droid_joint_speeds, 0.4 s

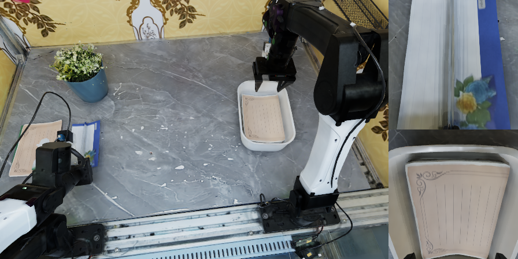R joints 1 112 94 -76 -1 9, 354 -293 122, -6 1 -100, -13 -99 0, 64. L joints -14 44 4 -11 -12 -12, 210 284 24, 65 5 -76, 4 -100 -3, 2. Camera -115 -13 702, 51 -6 -86, -12 -99 0

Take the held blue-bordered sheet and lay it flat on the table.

[-0.01, -0.01, -0.01, 0.01, -0.01, 0.00, 0.31, 0.00, 0.15, -0.08, 0.24, 0.01, 0.00, 1.00]
